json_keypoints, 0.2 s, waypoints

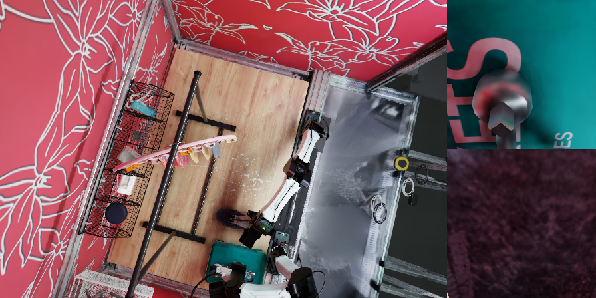R 165 206 28, 2 17 -98, 4 -98 -17, 62. L 177 410 73, -9 -4 -99, 5 -100 4, 44. Camera 350 20 1314, 3 -9 -100, -96 -27 0
{"right": {"points": [163.2, 185.1, 145.7, 163.6, 246.4, 34.6, 166.9, 165.3, 20.4]}, "left": {"points": [188.1, 414.4, 192.0, 178.3, 377.6, 73.8, 175.4, 441.6, 71.4]}}

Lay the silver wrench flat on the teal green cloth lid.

{"right": {"points": [160.9, 175.7, 134.4, 157.1, 225.4, 18.7, 159.7, 149.1, 11.3]}, "left": {"points": [187.8, 415.3, 252.9, 188.4, 373.0, 133.3, 184.8, 455.3, 132.5]}}
